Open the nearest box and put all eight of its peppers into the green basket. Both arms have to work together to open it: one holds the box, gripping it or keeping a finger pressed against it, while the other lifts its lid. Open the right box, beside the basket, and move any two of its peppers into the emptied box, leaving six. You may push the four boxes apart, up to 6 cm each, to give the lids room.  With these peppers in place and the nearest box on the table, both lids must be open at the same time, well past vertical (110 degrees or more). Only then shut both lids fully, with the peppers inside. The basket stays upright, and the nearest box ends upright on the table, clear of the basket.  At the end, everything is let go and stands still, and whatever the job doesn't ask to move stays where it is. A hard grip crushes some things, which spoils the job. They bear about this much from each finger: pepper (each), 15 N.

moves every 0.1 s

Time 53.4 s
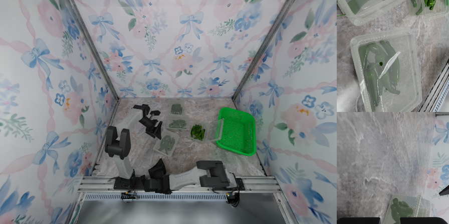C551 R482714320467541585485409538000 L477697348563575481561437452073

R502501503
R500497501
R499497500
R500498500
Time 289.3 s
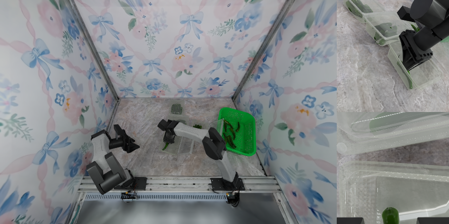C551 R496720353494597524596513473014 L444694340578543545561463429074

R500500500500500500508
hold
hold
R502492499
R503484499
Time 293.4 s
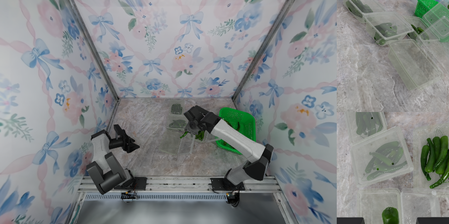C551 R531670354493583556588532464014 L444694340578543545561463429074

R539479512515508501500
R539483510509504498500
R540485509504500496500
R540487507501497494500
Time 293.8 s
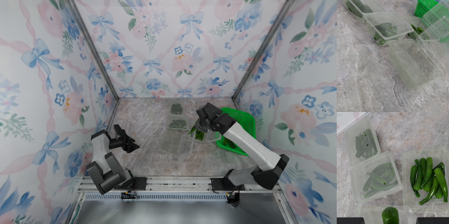C551 R544663357497577564586535462014 L444694340578543545561463429074

R541488502496492492500
R541487497493488492500
R540488495491486492500
R541493492488485491500
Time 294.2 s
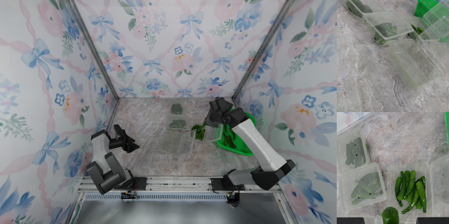C551 R558657359499579561590528465014 L444694340578543545561463429074

R540499490486483489500
R539504490485483489500
R540510490484483489500
R541512490484483489500
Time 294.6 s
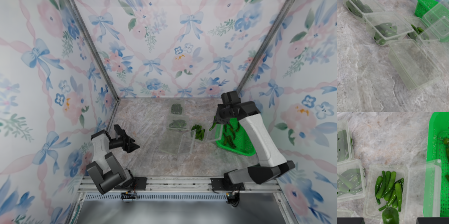C551 R570656359500584554594518472014 L444694340578543545561463429074

R539511491485483490500
R539513493485483490500
R540515494485483491500
R539516495486484491500
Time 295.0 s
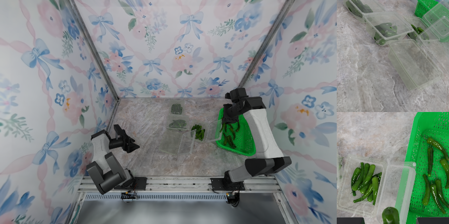C551 R585659358503591541599504483014 L444694340578543545561463429074

R539520497486488494500
R538522498487492497500
R536523500488495499500
R535526501488497501500
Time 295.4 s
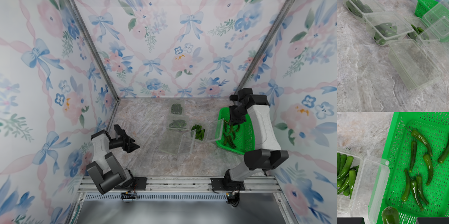C551 R598665358505595530599498487014 L444694340578543545561463429074

R533529502488498502500
R532531502488499502500
R531534503489500502500
R529537503489500502500
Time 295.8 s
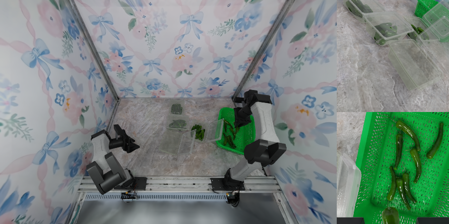C551 R609673358505598520599498485014 L444694340578543545561463429074

R528539504490500502500
R528540506490501502500
R529542508490501502500
R529541508490502502500
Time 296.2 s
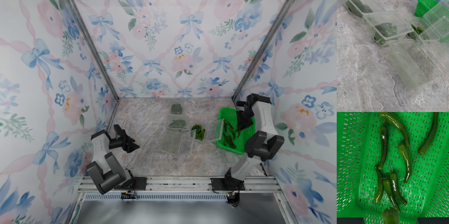C551 R618683358503600508599499483014 L444694340578543545561463429074

R529541507490502501500
R529540507490502501500
R528538507492502500500
R528537508494501499500
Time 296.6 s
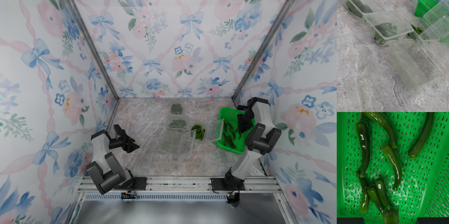C551 R625694359499600498598501480014 L444694340578543545561463429074

R526536507497501498500
R524536507
R518539506
R512543503
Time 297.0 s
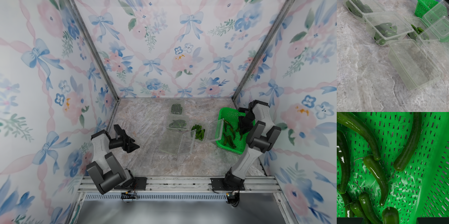C551 R631704361499600497598500479014 L444694340578543545561463429074

R507546501
R506545502
R506533503500499498514
R506522503500500498509
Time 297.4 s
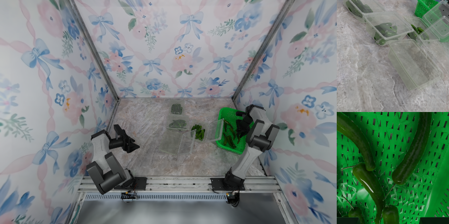C551 R632714360499600496598500480023 L444694340578543545561463429074

R506514502500500498510
R505511500
R503499498498500499505
R503488497
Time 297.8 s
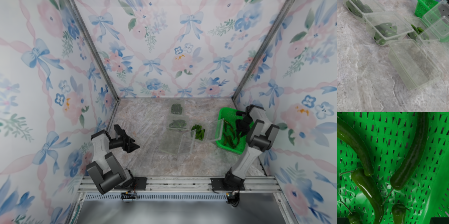C551 R632714361500600497598500480027 L444694340578543545561463429074

R500474497
R498463498
R490459495500500498506
R482458492502501498506
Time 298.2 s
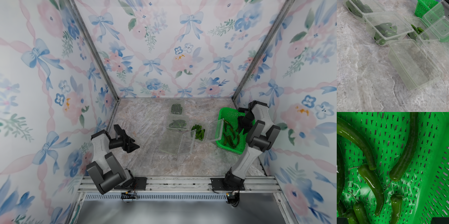C551 R633705363501600498598499480031 L444694340578543545561463429074

R474458489508502496505
R469455493514503494500
R466457494517504493500
R467462498518505493500
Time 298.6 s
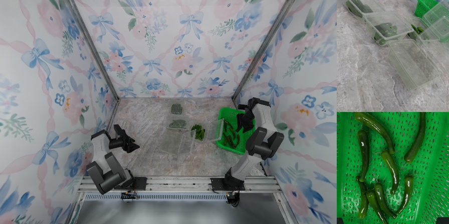C551 R625692360506599508598496480033 L444694340578543545561463429074

R468468502518505493500
R468472503517506493500
R467474504517506493500
R466474504518506493500
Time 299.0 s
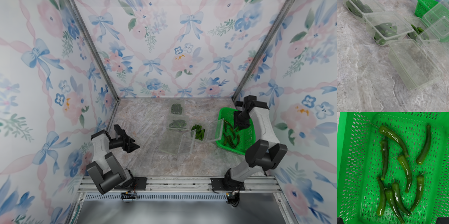C551 R613680360514595527597493477033 L444694340578543545561463429074

R465476503514502496500
R464478503510499499500
R463482503506495501500
R461484503504493502500
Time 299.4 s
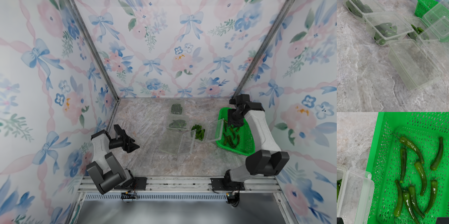C551 R600674362513592537598493482033 L444694340578543545561463429074

R458484501503492502500
R457486498503491503500
R456492495502491503500
R456496493501490504500
